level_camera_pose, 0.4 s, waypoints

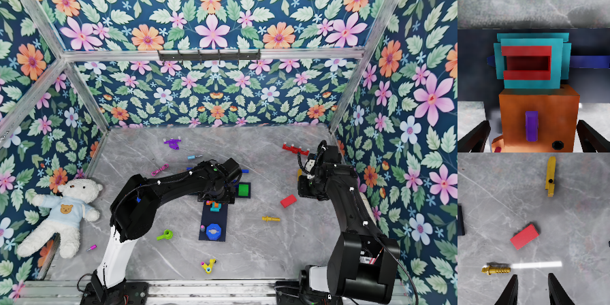R 258 750 416, -9 94 33, 99 13 -9, 31. L -58 851 445, -1 98 22, 100 3 -8, 91. Camera 883, -1 78 62, 100 1 0
R565688354491594533599513491031 L486713361499598522600503492091

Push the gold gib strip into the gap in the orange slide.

R569695371501596529599504484032 L481697360506596528600496493092
